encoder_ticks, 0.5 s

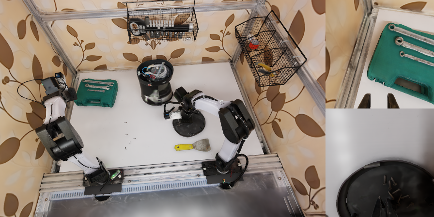R joints 30 98 63 -51 -9 -58, 253 -125 51, -2 18 -98, 100 -2 -2, 5. L joints 25 95 73 -25 11 11, 424 474 173, 69 13 -71, 18 -98 -1, 19. Camera -190 -1 956, 52 -2 -86, -8 -100 -2
2384,3163,2766,1468,1948,1383,5,2329,3124,2875,1765,2172,2172,19

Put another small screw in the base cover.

2374,3162,2712,1528,1949,1367,0,2329,3124,2875,1765,2172,2172,19
